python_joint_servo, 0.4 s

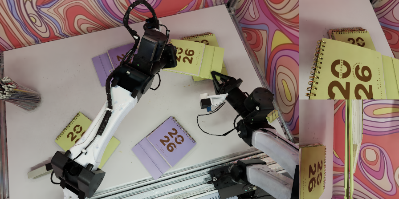R joints -11 76 17 47 -28 -96, 360 -297 149, 94 28 -18, 18 5 98, 6. L joints -44 133 131 -33 4 -35, 457 -149 221, 53 -62 -58, -35 -78 52, 35. Camera 142 4 790, 28 -7 -96, -25 -97 0
right.servo_j([-0.184, 1.326, 0.300, 0.813, -0.482, -1.667])
right.gripper.move(0.006)
left.servo_j([-0.772, 2.316, 2.281, -0.579, 0.071, -0.612])
left.gripper.move(0.035)

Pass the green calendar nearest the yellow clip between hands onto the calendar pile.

right.servo_j([0.123, 1.559, 0.405, 0.993, 0.289, -1.553])
right.gripper.move(0.000)
left.servo_j([-0.765, 2.297, 2.268, -0.597, 0.079, -0.619])
left.gripper.move(0.036)
